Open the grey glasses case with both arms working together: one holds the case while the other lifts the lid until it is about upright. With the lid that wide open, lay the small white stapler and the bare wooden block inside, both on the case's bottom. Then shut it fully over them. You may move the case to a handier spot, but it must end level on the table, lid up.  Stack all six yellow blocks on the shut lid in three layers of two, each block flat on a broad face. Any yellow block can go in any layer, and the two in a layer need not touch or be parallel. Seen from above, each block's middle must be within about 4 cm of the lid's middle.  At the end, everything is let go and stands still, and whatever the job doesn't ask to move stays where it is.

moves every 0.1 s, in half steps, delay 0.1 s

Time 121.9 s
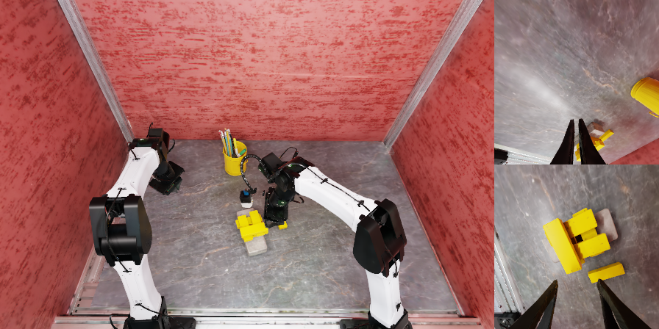C551 R514695352477597494514509599051 L436692377511599513555483582004

R528490536501564486500
R528494536499564484500
R529498535498564483500
R530502536498564483500
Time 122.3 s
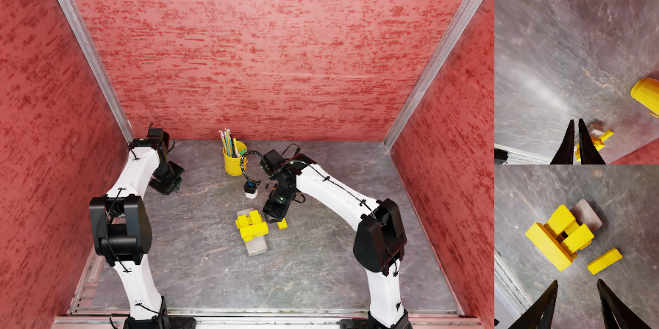C551 R517694356481598499543509590051 L436692377511599513555483582004

R534506534498564483500
R534506534498562483500
R532506534498562483500
R532508534498562483500
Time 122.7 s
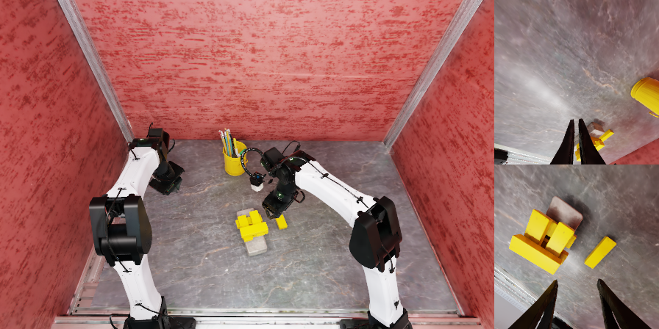C551 R519695359487599499564509576051 L436692377511599513555483582004

R533512533498564483500
R534514531498564483500
R534520531499562482500
R533524533499562482500
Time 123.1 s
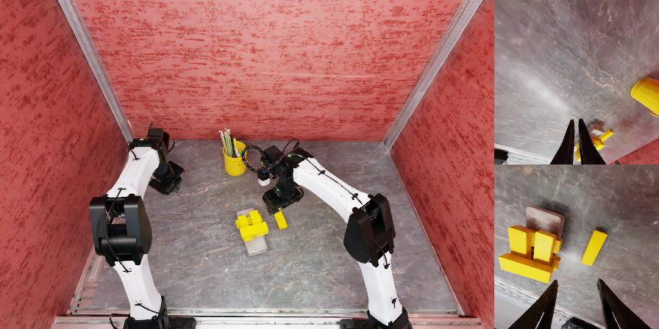C551 R522697362492600498583508556051 L436692377511599513555483582004

R531540529499554484500
R529554528501548486500
R525566524504534488500
R520574520506522489500
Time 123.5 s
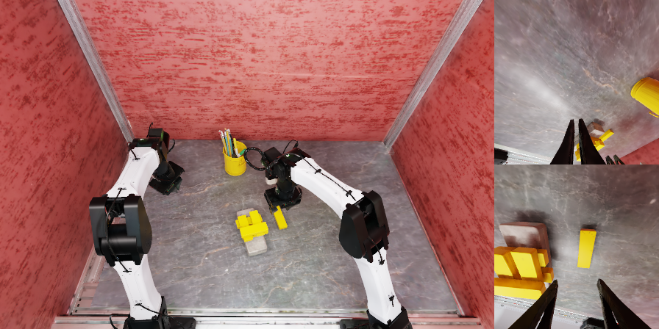C551 R524702364497600496594505535051 L436692377511599513555483582004

R514570518508514493500
R510558523509508495500
R509542525511506496500
R506536525511506496500
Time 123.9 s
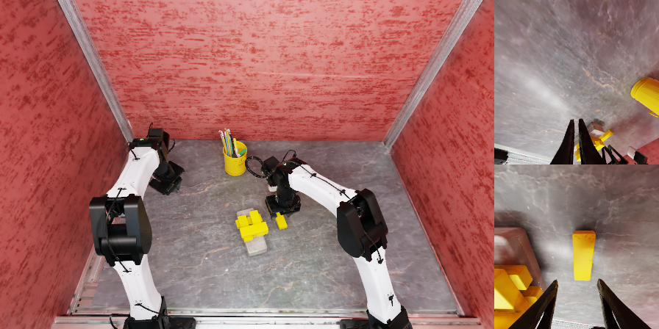C551 R525712363498600495595503530051 L436692377511599513555483582004

R510534520509506495500
R511532519508506493500
R514532518506506495500
R515530517505506494500
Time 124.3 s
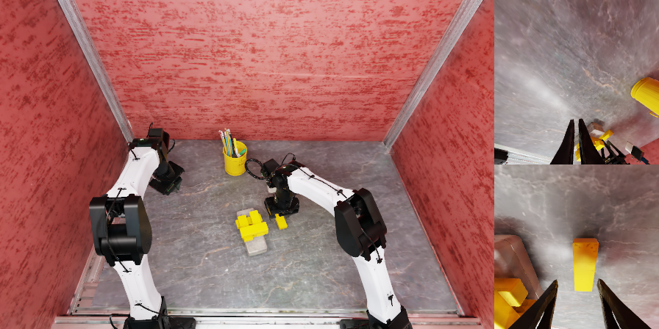C551 R525716364497600496595504530051 L436692377511599513555483582004

R515530514505504494500
R512528514505504494500
R513522513505504494500
R513516513505504494500
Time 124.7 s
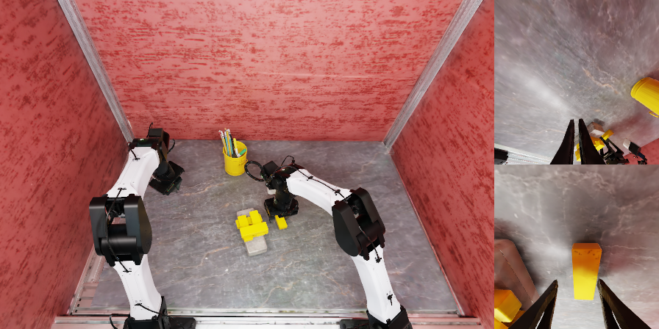C551 R525718364497600496595504530051 L436692377511599513555483582004

R514512511505504494500
R516510512505504494500
R517510511505504494500
R514508511505504494500
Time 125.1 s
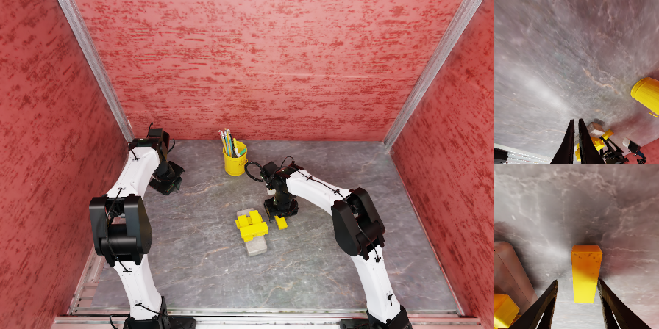C551 R525719365498600497595503530051 L436692377511599513555483582004

R511506509504504495500
R506504505
hold
hold
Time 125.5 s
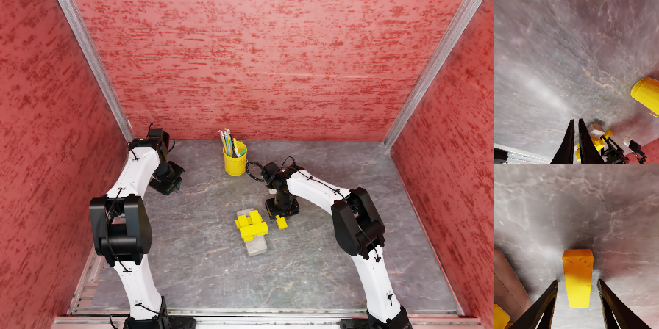C551 R527720366500600499596500528051 L436692377511599513555483582004

hold
hold
hold
R498498499500500500470
R498498499500500500470
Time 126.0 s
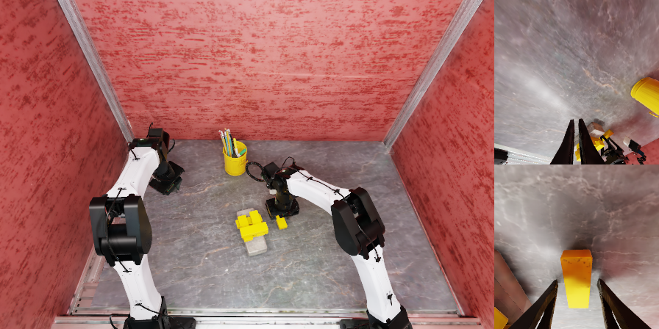C551 R527720366500600499596500528045 L436692377511599513555483582004

R498498499500500500484
R498500499500500500494
R500498500500500500494
R500500500500500500494
R500460500500498500504
R498422499
